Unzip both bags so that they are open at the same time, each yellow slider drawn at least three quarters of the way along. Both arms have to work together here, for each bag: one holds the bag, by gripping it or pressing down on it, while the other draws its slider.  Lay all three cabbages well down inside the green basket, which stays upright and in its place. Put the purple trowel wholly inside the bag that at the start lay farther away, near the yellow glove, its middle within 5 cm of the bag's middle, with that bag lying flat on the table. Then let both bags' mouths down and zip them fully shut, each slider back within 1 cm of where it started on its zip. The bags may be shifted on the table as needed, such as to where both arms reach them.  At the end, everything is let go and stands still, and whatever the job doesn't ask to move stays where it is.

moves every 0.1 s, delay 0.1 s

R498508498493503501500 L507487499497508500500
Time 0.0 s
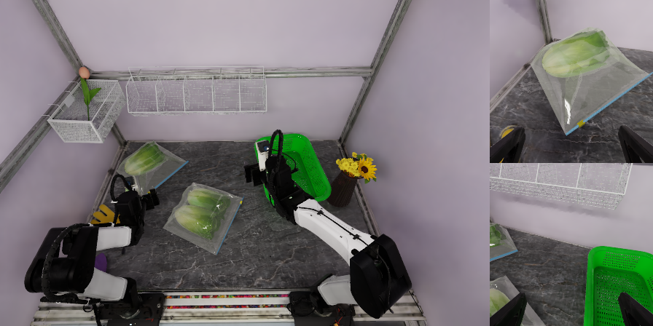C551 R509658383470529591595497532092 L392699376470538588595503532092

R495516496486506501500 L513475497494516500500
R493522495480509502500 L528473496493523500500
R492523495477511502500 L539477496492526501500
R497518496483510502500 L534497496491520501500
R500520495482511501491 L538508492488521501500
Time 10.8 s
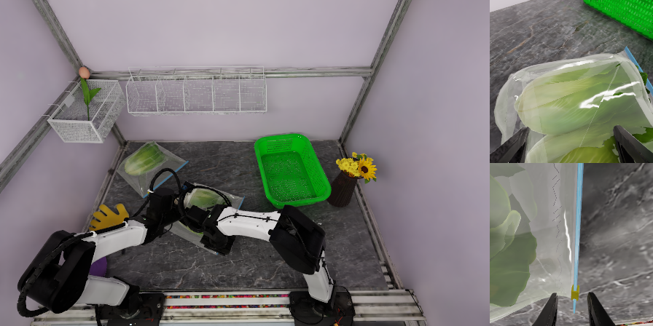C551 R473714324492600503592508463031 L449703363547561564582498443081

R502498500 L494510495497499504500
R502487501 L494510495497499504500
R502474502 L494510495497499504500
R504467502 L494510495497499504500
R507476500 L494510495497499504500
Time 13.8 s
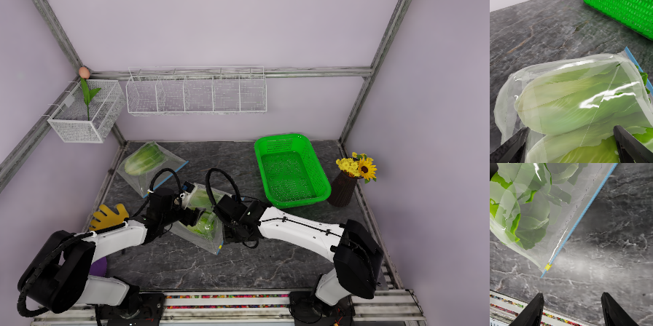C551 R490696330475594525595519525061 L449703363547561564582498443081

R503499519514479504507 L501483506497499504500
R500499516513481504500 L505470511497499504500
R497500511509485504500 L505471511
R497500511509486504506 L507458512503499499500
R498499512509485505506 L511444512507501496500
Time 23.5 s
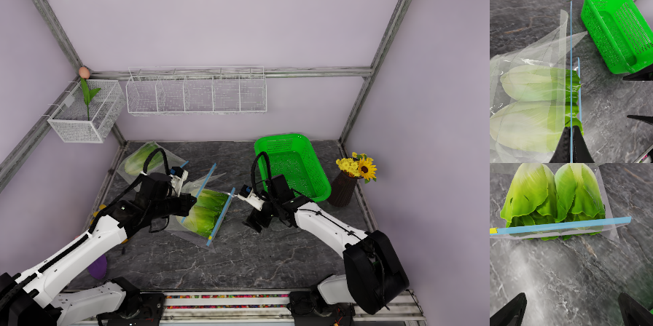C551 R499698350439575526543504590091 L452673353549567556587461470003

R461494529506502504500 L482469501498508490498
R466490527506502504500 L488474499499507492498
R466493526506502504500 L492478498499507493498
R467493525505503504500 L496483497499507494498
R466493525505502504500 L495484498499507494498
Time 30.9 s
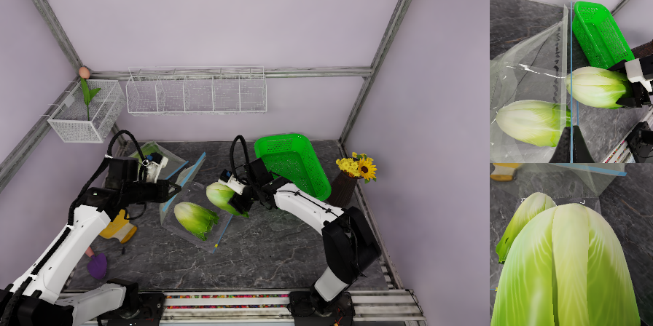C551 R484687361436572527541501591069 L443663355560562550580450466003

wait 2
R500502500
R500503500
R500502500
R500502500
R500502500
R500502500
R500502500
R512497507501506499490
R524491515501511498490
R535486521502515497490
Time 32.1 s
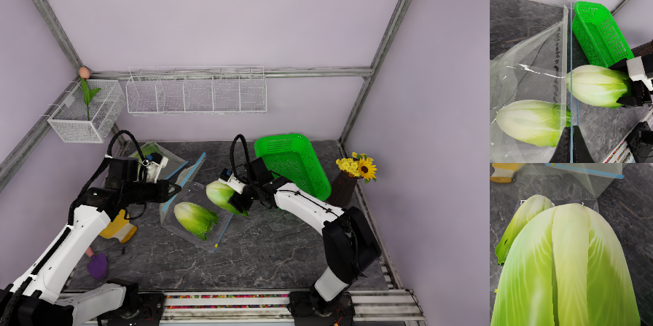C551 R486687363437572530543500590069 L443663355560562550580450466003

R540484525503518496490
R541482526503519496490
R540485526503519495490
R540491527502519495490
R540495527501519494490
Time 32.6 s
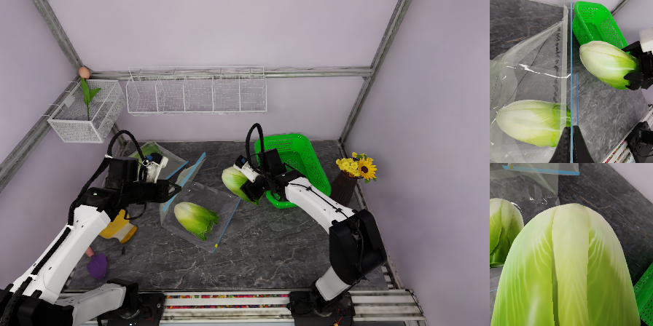C551 R500682375447572545561495579069 L443663355560562550580450466003

R540496528501519494490
R539498529501520494490
R539503530500520494490
R539508530499520494490
R540509531499520494490
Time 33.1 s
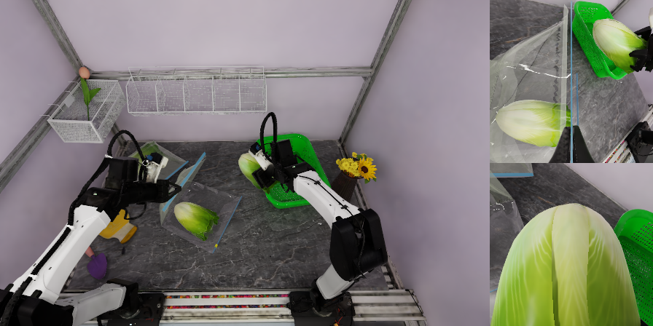C551 R512678385460571558575489566069 L443663355560562550580450466003

R540506532500521495490
R539503532501520495490
R539502533502520495490
R540502533502521495490
R540502534502521495490
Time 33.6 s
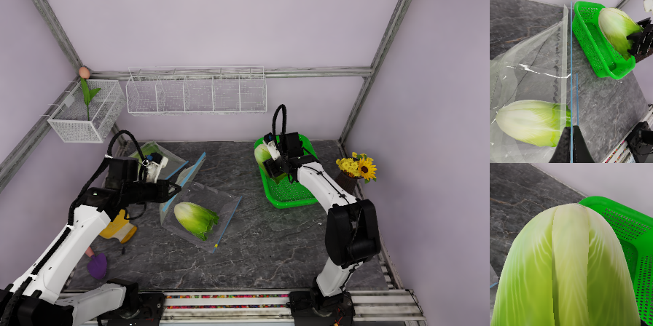C551 R527679399478572566587484546069 L443663355560562550580450466003

R540502534503521495490
R540502534503521495490
R541502533503521495490
R541503534502518495490
R541504533502515496490
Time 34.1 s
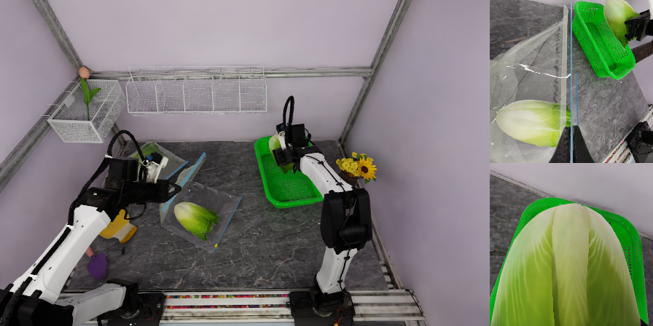C551 R541679412496571571594479526069 L443663355560562550580450466003

R541505532501512497490
R529506521500508497490
R522519515499506497490
R517532511499503497490
R516541513499502498490
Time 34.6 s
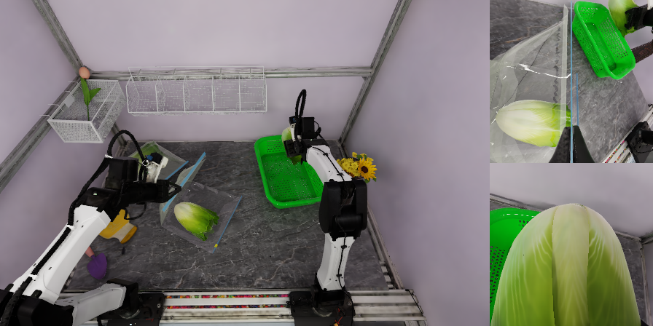C551 R552681422503569572596478517069 L443663355560562550580450466003

R513551510499502498490
R510557504498502498490
R504557501
R501553501
R501549502
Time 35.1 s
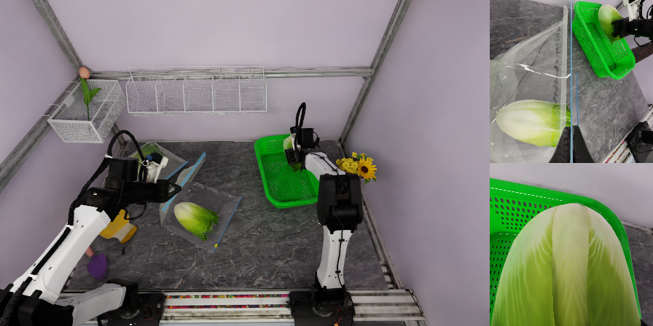C551 R556700423505571570596477516069 L443663355560562550580450466003

R501540501
R501534501
R501529500
R501528500
R500524498
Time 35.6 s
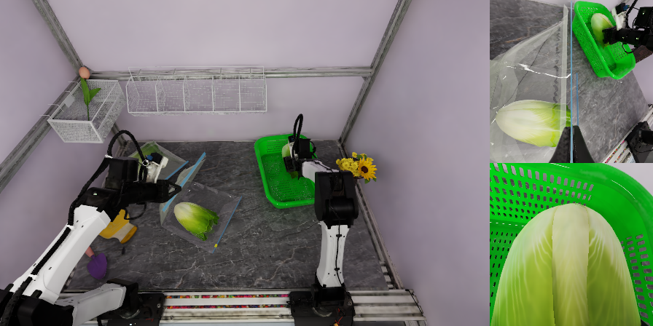C551 R555710424505570572596477516069 L443663355560562550580450466003

R500520496
R501515495
R501512495
R501513494498501499523
R501514494498501499523
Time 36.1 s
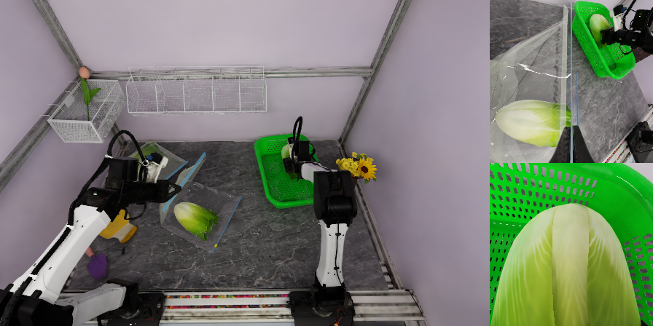C551 R555712425505568573596477515070 L443663355560562550580450466003

R502513494498501499521
R502511495
R502509496
R501507497
R500493500
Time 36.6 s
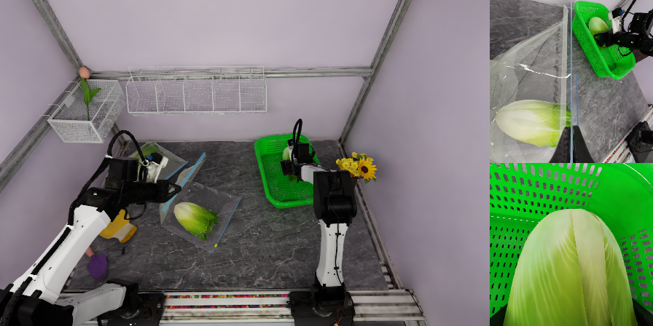C551 R555714424505569572596477515091 L443663355560562550580450466003

R499480503
R498460502
R497440503
R500432488
R502427472
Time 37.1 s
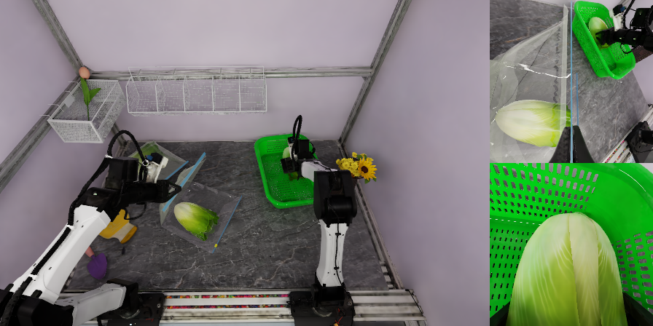C551 R556710425506571570596477516091 L443663355560562550580450466003

R504439467
R504458468
R504479474
R504491477497500499500
R503490481
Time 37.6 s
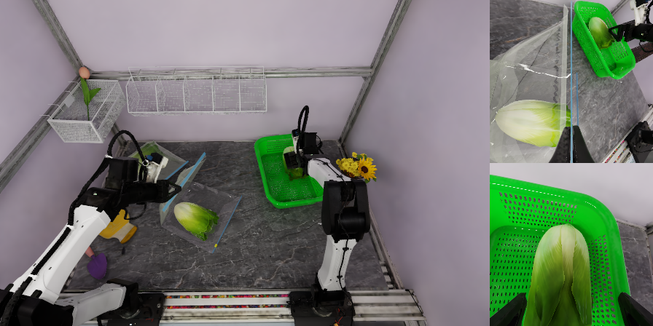C551 R556695415505570571596477515091 L443663355560562550580450466003

R503482484
R504476487
R504475487
R504477487
R504481488
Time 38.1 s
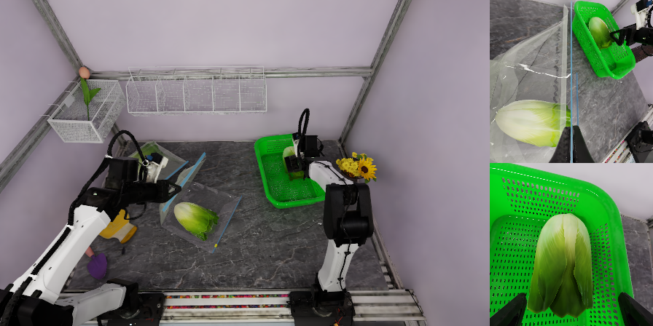C551 R557693412506570571596476516091 L443663355560562550580450466003

R504483491
R503484493
R503484494
R502484494
R502484494
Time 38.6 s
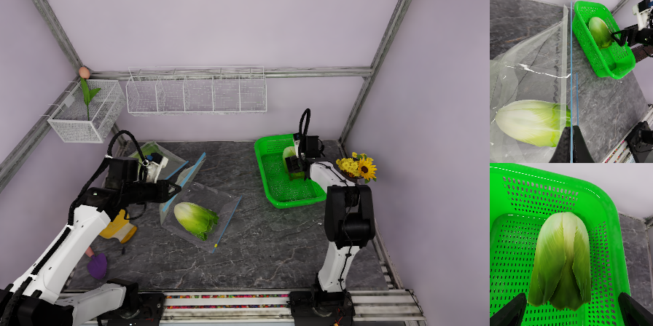C551 R557693410506571571596476516091 L443663355560562550580450466003

R502485495
R501491497
R501499498
R500503499
R500504500
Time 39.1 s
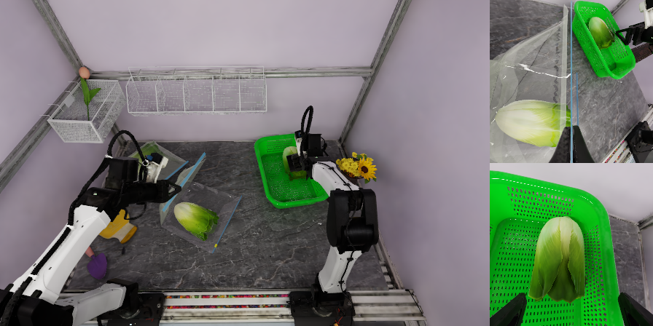C551 R558688409506569572596476515091 L443663355560562550580450466003

R500503501
R500502501
R500502501
R500502501
R500502501
R499502501
R499502501
R489502490499497501500
R478502480498493502500
R469501470498491503500
R471491478501491503500
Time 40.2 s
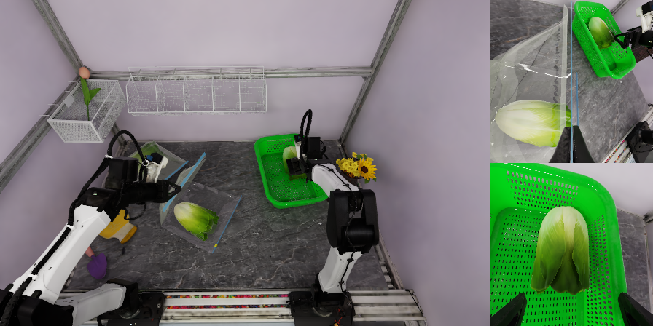C551 R555693404504573568596477519091 L443663355560562550580450466003

R468485478503490503500
R468487476502490503500
R464492470501489503500
R470491478501491503500
R471491477501491504500
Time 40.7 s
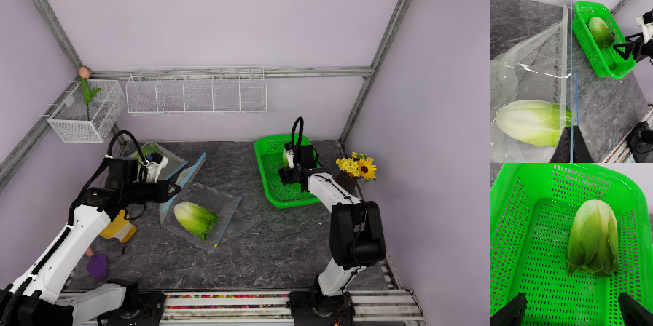C551 R545691395495573568594479529091 L443663355560562550580450466003

R470492475501491504500
R464495468500489504500
R470493476500491504500
R471493476500491504500
R471495473499492504500
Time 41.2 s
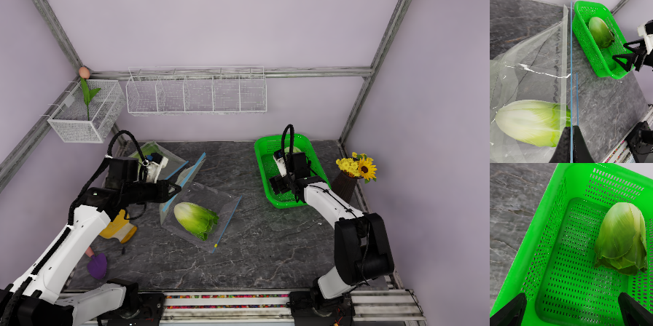C551 R534690386485573567590482540091 L443663355560562550580450466003

R465497466498490504500
R471495473499492504500
R473495474499492504500
R472496472499492505500
R466498465498491505500
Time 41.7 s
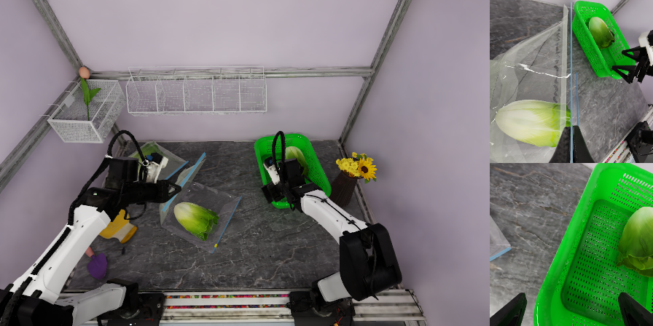C551 R524690376476573564585484550091 L443663355560562550580450466003

R473497473498493505500
R474496474498493504500
R472497472498493504500
R467498465497491504500
R475497472498493504500
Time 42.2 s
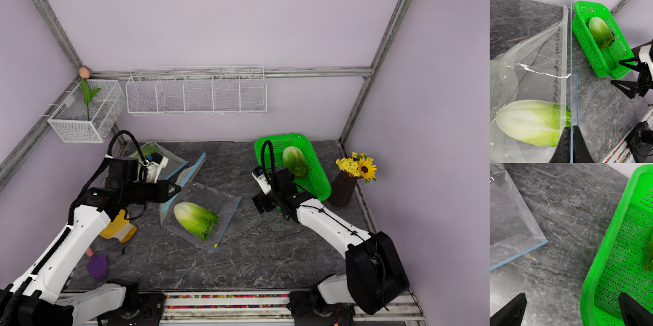C551 R513690366467573559579488560091 L443663355560562550580450466003

R477497475498494504500
R475498472498494504500
R467498465498491504500
R476497473498494504500
R478496475498495504500
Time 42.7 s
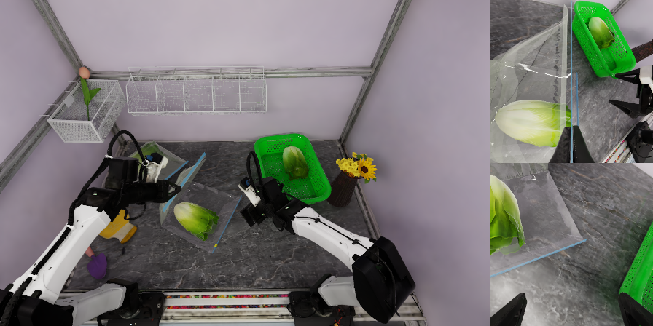C551 R500690353456573552570492571091 L443663355560562550580450466003

R476497474498495504500
R470498467498492504500
R477498474498494503500
R476499479499495504500
R471500481499495504500
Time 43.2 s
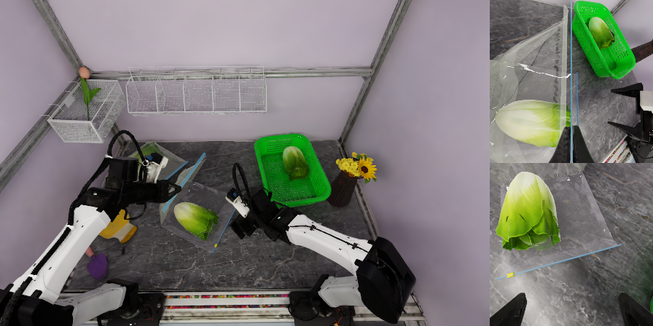C551 R492690344450574546564496577091 L443663355560562550580450466003

R462501477499492505500
R471502485499495504500
R469504497500497504500
R463505506500499505500
R455506508501498505500
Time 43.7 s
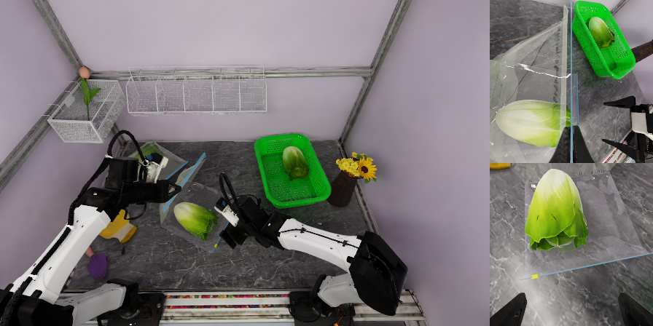C551 R482694338446575539557499582091 L443663355560562550580450466003

R461499508502499506500
R465493511503500507500
R469491513504501507500
R470493514503501506500
R473496511503501505500
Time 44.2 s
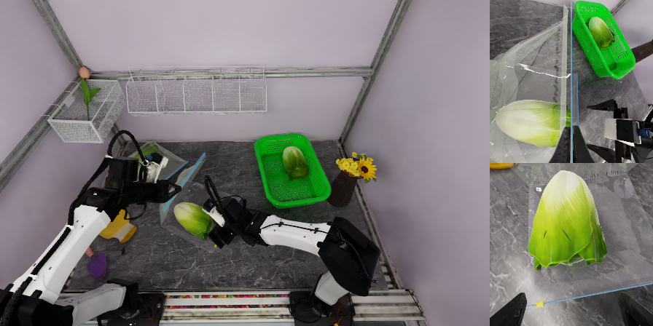C551 R471700340444575537555500584091 L443663355560562550580450466003

R477495509502501504500
R479493508503501504500
R480492508503501504500
R481493507502501504500
R482494507502501504500
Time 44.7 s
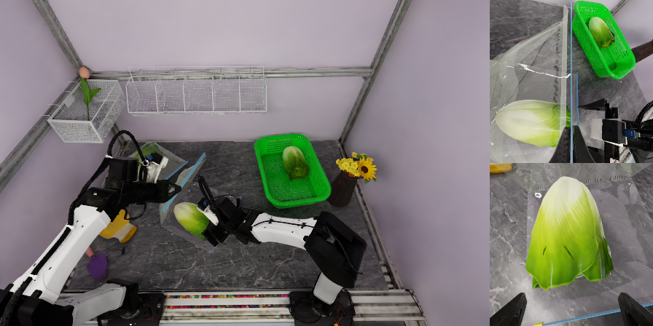C551 R466702342444574537555500584091 L443663355560562550580450466003

R482495507502501504500
R484494505502501504500
R486492504502501504500
R488491503502501504500
R489490504502501504500
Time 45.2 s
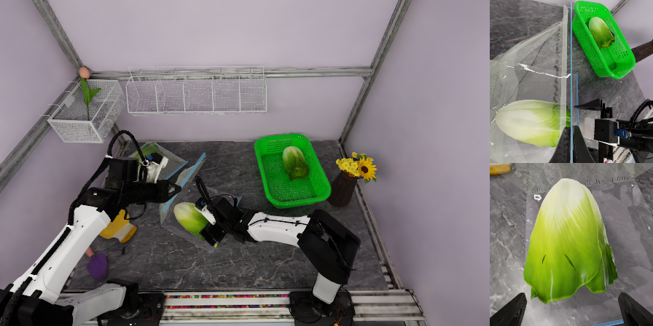C551 R465703343444574537555500583091 L443663355560562550580450466003

R489490504502501504500
R489490503502500503500
R491492503502500503500
R494496502
hold
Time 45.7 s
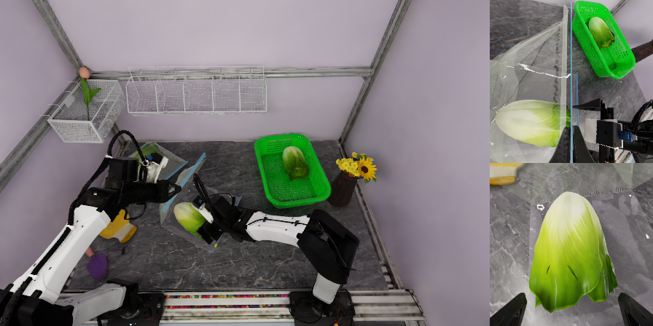C551 R462700344442572538555500583091 L443663355560562550580450466003

hold
hold
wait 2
R489505507
R477511514
R471515517
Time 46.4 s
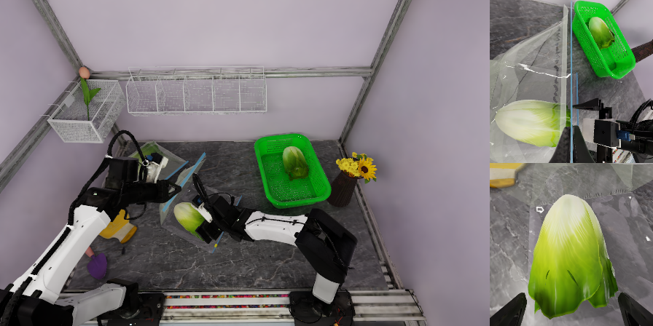C551 R460701345442572539555500583091 L443663355560562550580450466003

R471522517500499500500
R473524517
R480518513
R487519508
R492519505
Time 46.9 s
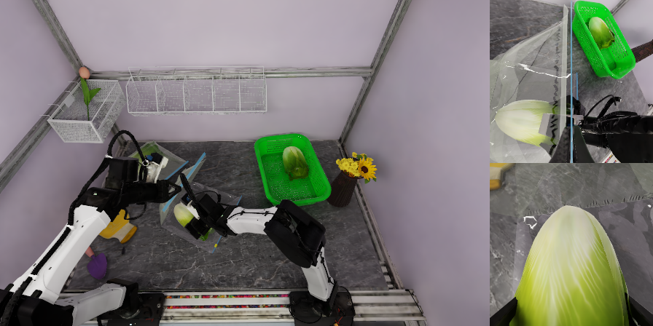C551 R449711352443573538555500583091 L443663355560562550580450466003

R493521504
R495525503
R497517502
R499509501
R500504500
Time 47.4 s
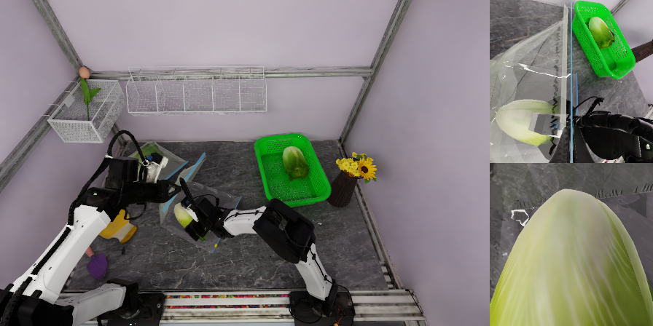C551 R447718353442572539555500583091 L443663355560562550580450466003

R501503499
R502504498499499499460
R503505498499499499460
R503505497499499499460
R503505497498499499460
